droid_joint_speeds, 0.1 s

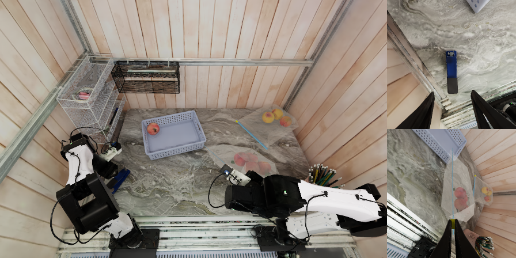R joints 83 71 77 -86 44 25, 143 -117 272, 70 3 -72, 58 -61 54, 7. L joints 34 88 69 -65 11 62, 255 440 132, 18 -9 -98, -47 -88 0, 65. Camera -117 72 882, 63 -2 -77, -2 -100 1

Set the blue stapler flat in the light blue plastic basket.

[0.30, 0.11, -0.73, 0.57, 0.48, 0.73, 1.00, 0.04, 0.03, -0.56, 0.81, -0.02, -0.17, 0.29]
